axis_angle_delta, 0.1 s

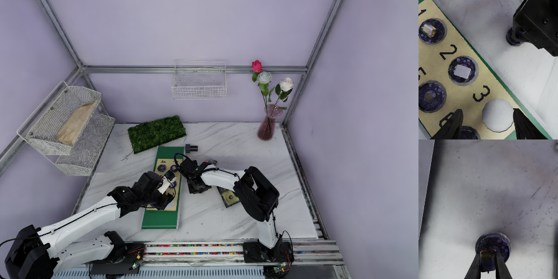R 276 -14 34, 25 7 -97, 26 -97 0, 16. L 213 123 102, 42 -35 -83, -66 -76 -1, 57. Camera -126 -59 897, 63 -1 -77, -1 -100 0

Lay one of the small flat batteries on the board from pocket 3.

right position: 0.4 -0.3 0.1; rotation: -0.03 -0.84 -0.54 1.8; gripper: 1.1
left position: 0.0 0.0 0.0; rotation: -0.64 -0.77 -0.01 0.1; gripper: 5.7
